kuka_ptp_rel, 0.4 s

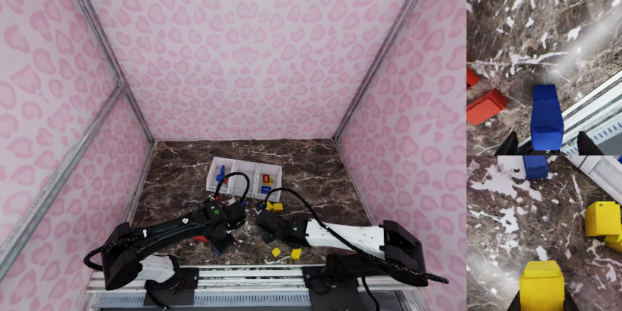R joints 65 75 41 -30 19 27, 174 -66 69, 45 23 -86, 53 -85 5, 31. L joints -60 77 56 -69 1 -15, 105 118 97, -2 -1 -100, -70 -72 2, 53. Camera -116 58 889, 64 1 -77, -1 -100 -1

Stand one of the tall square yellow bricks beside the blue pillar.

R: PTP_REL {A1 -1.98, A2 -7.70, A3 -8.12, A4 15.11, A5 -8.59, A6 -18.26}
R: GRIP(0.0)
L: PTP_REL {A1 23.78, A2 9.85, A3 10.93, A4 0.08, A5 30.33, A6 20.05}
L: GRIP(53.2)
